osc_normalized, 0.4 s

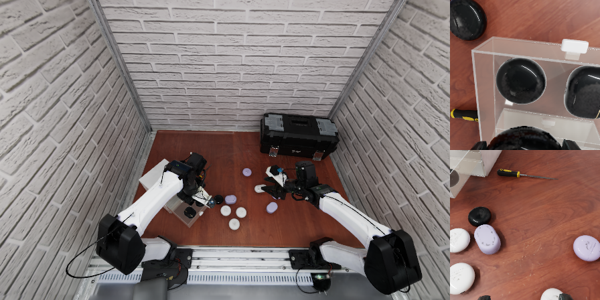R 268 -112 157, 35 79 -51, 91 -41 -1, 43. L 219 204 138, 13 -3 -99, -83 54 -13, 50. Camera -121 81 877, 63 -1 -78, 0 -100 2

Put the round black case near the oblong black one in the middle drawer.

[0.000, 0.000, 0.000, 0.000, 0.000, 0.000, 0.01, 0.091, 0.112, -0.205, 0.013, -0.037, -0.047, 0.86]
